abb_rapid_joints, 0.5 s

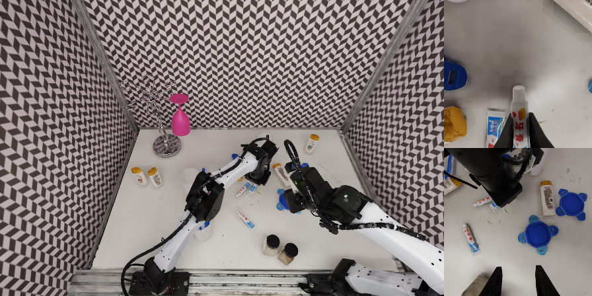R joints 42 65 62 -54 15 16, 240 -145 202, 56 16 -81, 36 -93 6, 33. L joints -43 144 131 -65 1 -11, 389 -62 35, 13 -15 -98, -53 -84 6, 17. Camera -112 75 887, 63 2 -78, 1 -100 -2
T_ROB_R: MoveAbsJ [42.5,64.9,61.9,-53.9,15.1,16.0], vmax, fine, tool0;
T_ROB_R: g_MoveTo 32.8;
T_ROB_L: MoveAbsJ [-43.4,143.7,131.1,-65.5,0.8,-11.1], vmax, fine, tool0;
T_ROB_L: g_MoveTo 16.9;

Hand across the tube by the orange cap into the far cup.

T_ROB_R: MoveAbsJ [55.3,68.6,50.2,-11.7,42.6,36.5], vmax, fine, tool0;
T_ROB_R: g_MoveTo 52.2;
T_ROB_L: MoveAbsJ [-37.1,121.6,119.6,-51.9,20.6,-50.9], vmax, fine, tool0;
T_ROB_L: g_MoveTo 12.8;
